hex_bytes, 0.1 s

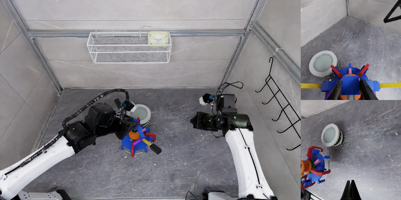R 193 636 422, -43 74 51, 89 45 10, 0. L -71 610 402, 67 52 52, 61 1 -79, 28. Camera 885, 0 76 65, 100 0 0

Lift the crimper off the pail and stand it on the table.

800800800800800800FFF7FA8237F27D37FE818D06
